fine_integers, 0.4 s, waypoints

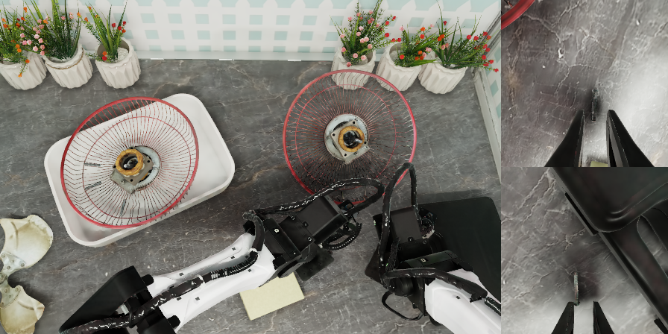R 262 -286 23, 28 -17 -95, -51 -86 1, 18. L 306 -141 26, 24 -38 -89, -86 -51 -1, 17. Camera 72 1 867, 43 -3 -90, -2 -100 2
26229,-28581,2253,29014,-7882,4816,1767,30587,-14071,2628,24869,-14137,6062,1748

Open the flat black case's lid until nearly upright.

26158,-28701,8812,28985,-8004,4791,1812,30576,-14055,2604,24869,-14133,6064,1814
